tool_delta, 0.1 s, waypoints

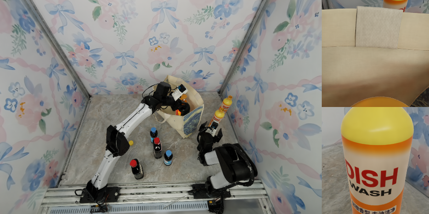R 326 780 437, 55 11 83, 83 -1 -55, 87. L 136 658 540, 86 42 28, 33 -4 -94, 34. Camera 918, -1 80 61, 100 1 0

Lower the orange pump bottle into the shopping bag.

R500500500500501500501 L480511535499497504466
